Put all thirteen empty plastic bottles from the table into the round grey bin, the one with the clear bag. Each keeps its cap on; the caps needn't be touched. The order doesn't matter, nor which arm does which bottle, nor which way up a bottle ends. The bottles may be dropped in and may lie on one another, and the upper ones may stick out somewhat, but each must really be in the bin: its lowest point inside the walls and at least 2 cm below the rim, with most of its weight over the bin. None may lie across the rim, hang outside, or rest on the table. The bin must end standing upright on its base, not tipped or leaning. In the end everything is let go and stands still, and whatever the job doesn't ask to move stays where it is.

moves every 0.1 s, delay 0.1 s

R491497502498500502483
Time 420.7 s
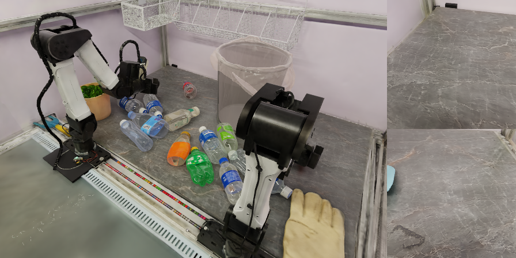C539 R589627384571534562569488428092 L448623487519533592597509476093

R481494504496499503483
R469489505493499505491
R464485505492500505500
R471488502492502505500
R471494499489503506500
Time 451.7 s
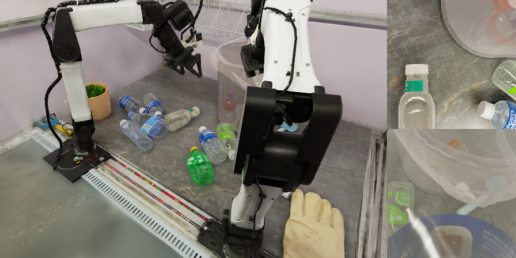C539 R544566390515576563597476506054 L498593439544589514565479427091

R513457531521506499490 L475518494490496519500
R513457533522506500490 L473523494490496522500
R514456533522506501490 L471526493490497525500
R515456533522506501490 L474529494491500528500
R513458529521505501490 L475530493492501528500
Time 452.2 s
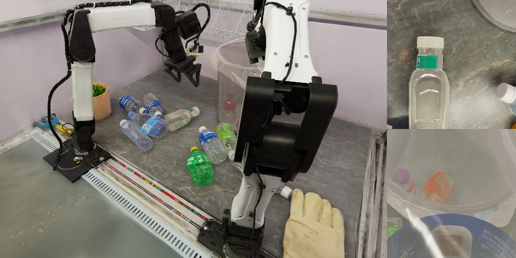C539 R548559400518566573597475498054 L495602439525597506570486430091

R509463522519504500490 L475524491494502524500
R506465515516503500490 L476517490495503519500
R505468511514503500490 L479510490497503514500
R504472508512503500490 L483508491497503511500
R504473507511502500490 L485508491497502510500
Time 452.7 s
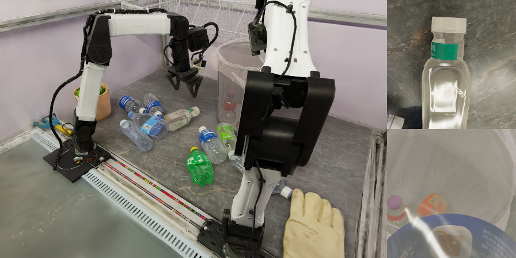C539 R550556406520560577597477494054 L492611439507600502570496429091

R504474506511502500490 L485510491497502510500
R504474506510502499490 L485511491497502510500
R503477505509502499490 L485512491497502510500
R502483503507501499490 L484513491497502511500
R501492501503501500490 L484511491497501510500
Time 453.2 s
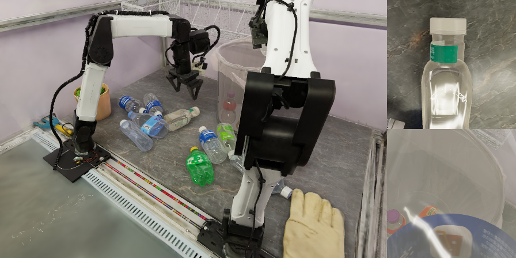C539 R551550407521554581597477491054 L493614439505600502569498428091

R500498499 L484508491497501510500
L484505491497500509500
L484504491497500509500
L484504491496500509500
L484503491496500509500
L484503491497500508500
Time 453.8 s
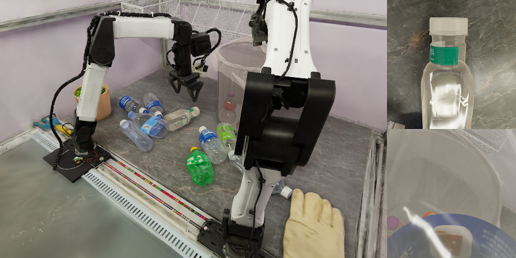C539 R551549408521553582597477490054 L492616439503600502568499427091

L486500493497500506500
L489498495498500504500
L492498497499499503500
L495498498
L498498499
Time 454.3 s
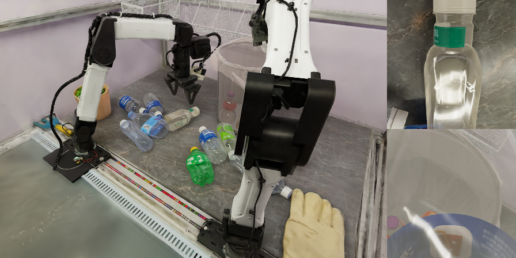C539 R551549407521553582597477490054 L489616437497600499568502427091

hold
hold
hold
hold
hold
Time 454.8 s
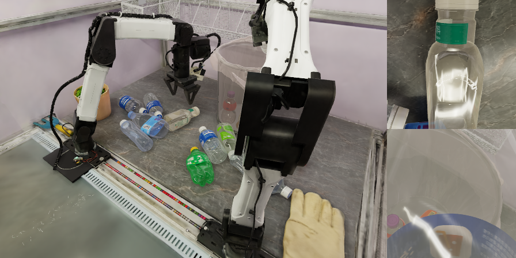C539 R551549407521553582597478490054 L489616437496600499568502427091

hold
R504493510505501500490 L500512499500502499500
R508488520510502501490 L499525497
R514482532515504502490 L500532497500503499500
R519481543519505503490 L505530500501504497500
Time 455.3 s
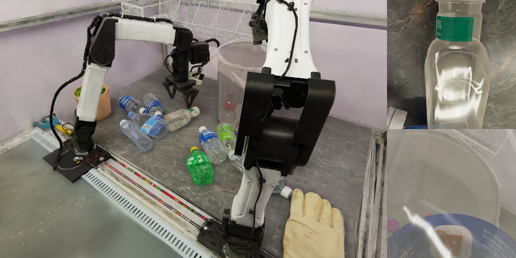C539 R552547409522550584597478488054 L486622435493600498568503427091

R519485543518505503490 L509521502502504494500
R519492546520505504490 L510525503503504494500
R519497547521505505490 L509531504502503495500
R518503542519504505490 L509527504502502495500
R518516541517503505490 L510525505502502495500
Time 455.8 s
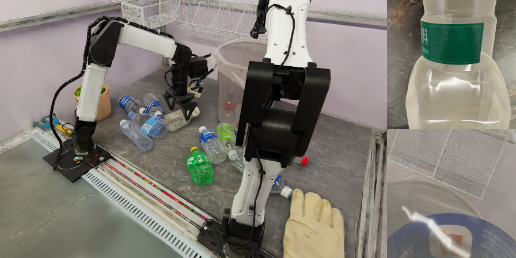C539 R557543422526532591596485478054 L486634434493600498567503426091

R516524538518503505490 L510526505502502496500
R514523533516502504490 L508524504501502497500
R513523531515502503490 L506522503
R513521528516502502490 L505521503
R511520522515501502490 L503518502
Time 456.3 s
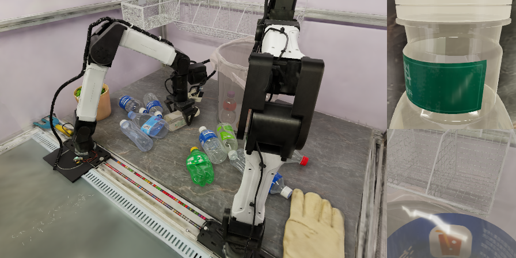C539 R562553434527519594596494473054 L487640435498600500567501426091

R510520519512501502490 L502515502
R507512513509501501490 L502512501
R505505508507501500490 L501510501
R504503505505500500490 L500510501499502502460
R503506504 L500510501499502502460
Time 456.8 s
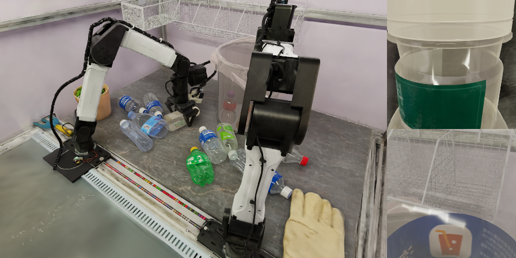C539 R564557438528509596596499472054 L488642435499600500567501426082

R503510504 L500509501499501502460
R503512503 L501507501499501501460
R503512503 L501507501499501501460
R502510503 L501507501499501501460
R501505502499500500540 L501507501
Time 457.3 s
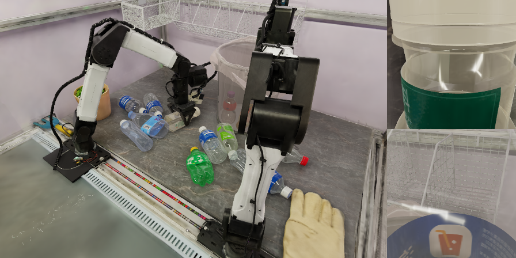C539 R564558439528508596596499472054 L488643435498600500566501425059

R500501501500500500540 L501507501
R500499500500500500532 L501507501
L501507501
L501507501
L501507501
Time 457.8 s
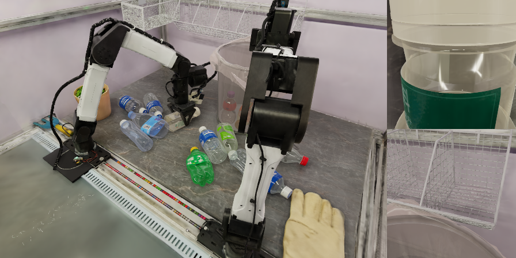C539 R565559439528508596596499472092 L488643435498600500566501425059

L501507501
R496496487 L501496501
R493492476 L501485501
R485493463495500500500 L500474501
R479489454493499499500 L501464501
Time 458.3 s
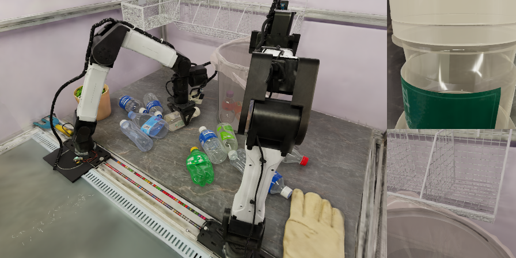C539 R564560437528510595596499472092 L488642435497600500566502425059

R475488452491498499500 L500459500
R481495466492498498500 L499467500
R479509470486497498500 L495462501500497497490
R477522469481497499500 L492456502501494494490
R473525465479497499500 L492448503502492492490
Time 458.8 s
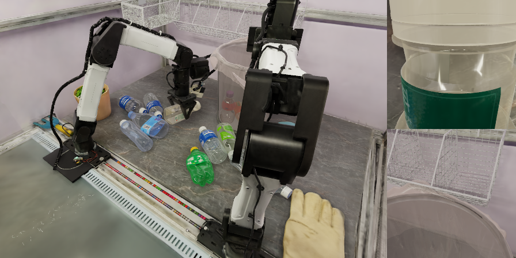C539 R558555423526516595597497474092 L487634435495600499566502425059

R471522459479496498500 L495440506502490488490
R472522457478496497500 L496439508502488486490
R476523462479497497500 L497446507501489487490
R477527463477497497500 L499446505501490485490
R476526463477496496500 L502445505502490484490
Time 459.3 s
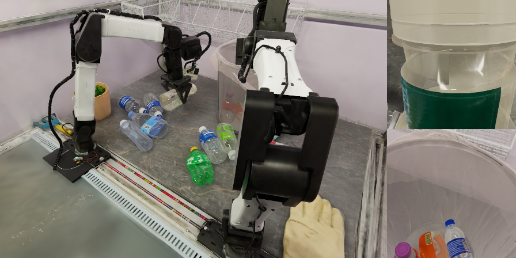C539 R547562411521538590598492481092 L485617438506600503573498432059

R479519465480496496500 L503448504502491484490
R479514463482496496500 L505444505502492482490
R479513462482496496500 L507443506502493481490
R480513465483496496500 L507446506502494482490
R481516465482495496500 L510444506503495481490
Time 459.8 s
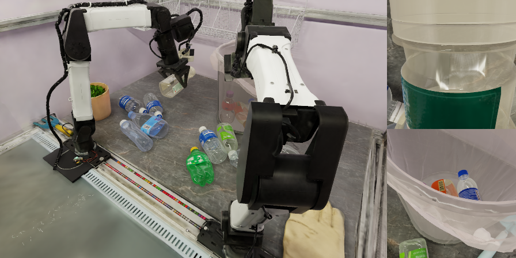C539 R538572400516559579599487490092 L486602441521598508578488438059

R481518463481495497500 L511442505504496481490
R483516465482496497500 L511445504504497481490
R481516464482495497500 L513443504505498480490
R481517463481495498500 L514441505505498479490
R483517465482496498500 L516443505505499480490
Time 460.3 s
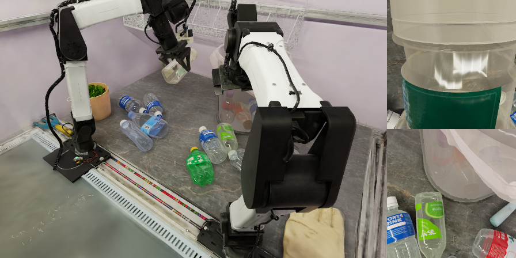C539 R530580391512575566599484501092 L490587443535593513577479440059

R483519464481496499500 L518441506506500479490
R483522464480496499500 L520441506507501479490
R484521466481497499500 L520446506507501481490
R483524465479496499500 L524447507508502480490
R482527463477496499500 L529449507508503480490
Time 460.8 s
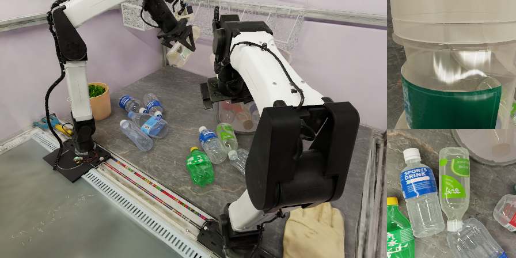C539 R522588381507586550598486510092 L495570445552583520573470438059

R484525465479496499500 L529455507508504482490
R483528463478496500500 L532453508509504481490
R482531460476496501500 L533450506511505480490
R483531461477497501500 L531451505511506481490
R483534460476497501500 L530452505512506481490
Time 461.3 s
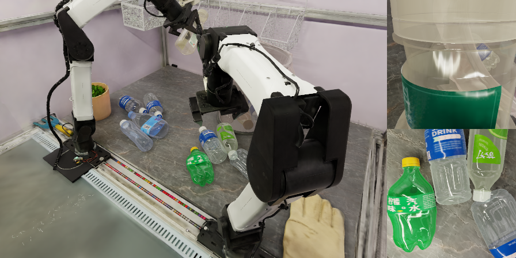C539 R514596373504595532598490518092 L503559448563574525567465435059

R484532461477497502500 L529455505512506482490
R486531462478497501500 L527459504511506483490
R490524468481498501500 L524462503510505485490
R493522473485498500500 L520465503509504486490
R496520477488498500500 L517466502509504486490
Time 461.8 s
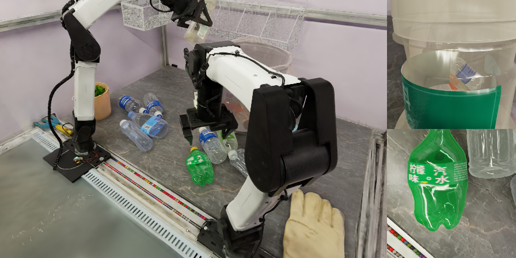C539 R508606365499599514597497522092 L510553449570565528561464429059

R498520478489498499500 L515467502509504487490
R499517481491498499500 L514469502508504488490
R499514484492498499500 L513471501507503488490
R499513484492498499500 L513471501507503488490
R499512484492498498500 L513470501507503488490
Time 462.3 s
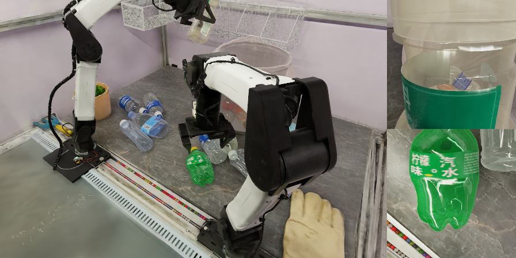C539 R507612363498600510597499523092 L513550450573562529559465427059

R499513483491498498500 L512472501507503489490
R500512483491498498500 L512473501507503490490
R501509483492498498500 L511473500506503490490
R502506484493498498500 L510473500506503490490
R502504484493498498500 L508473500506503490490
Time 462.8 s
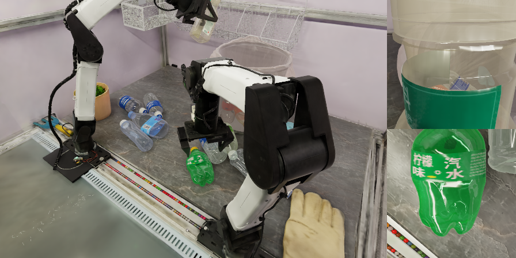C539 R506615363498600508597500523092 L514549450574560529557465426059

R502504484493498498500 L507473500506502490490
R503504483493498498500 L507473500505502490490
R503503484493499498500 L506475500505502491490
R503502487494499498500 L505479500504502492490
R502500492496499499500 L504488500502501495490
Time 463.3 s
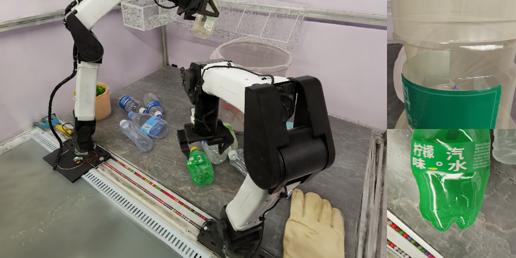C539 R506616360499600505597500524092 L515545451578555531555465424059

R501500495 L501495499
L500498499
L499500498
L498500499
L498500499
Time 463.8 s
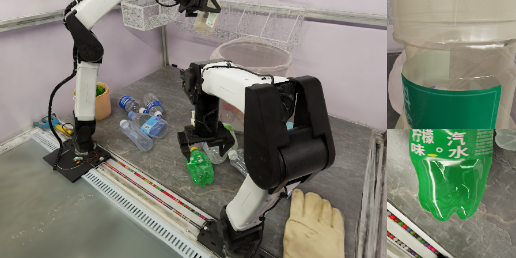C539 R507616358499600501597500524092 L517543451580552531553464423059

hold
hold
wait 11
L500503500
L500503500
L500502500
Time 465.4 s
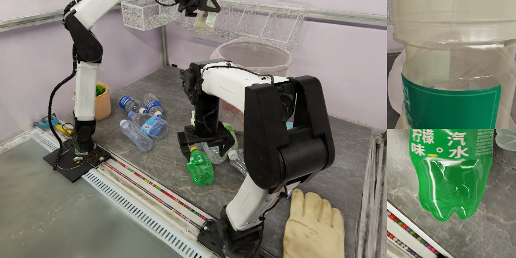C539 R507616358499600502597500524092 L516542450580551531553464423059

hold
hold
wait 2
R500513504500501500500 L509495502504501497490
R500526508500502500500 L516491504508502495490
R500538509 L530485506515504491490
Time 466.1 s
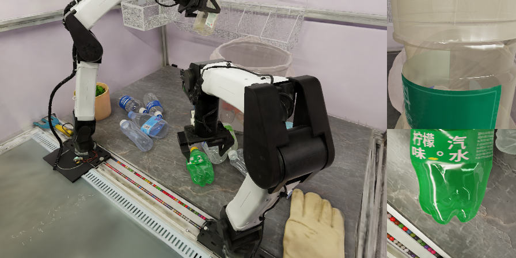C539 R506617359499600502597500524092 L516543450580551531553464423059

R500543508500503500500 L541482510520505488490
R500543509502503500500 L549487514524504488490
R500544508503503501500 L553494518525503488490
R500534508503503501500 L546501518521501491490
R500529508504503501500 L543512518520500493490
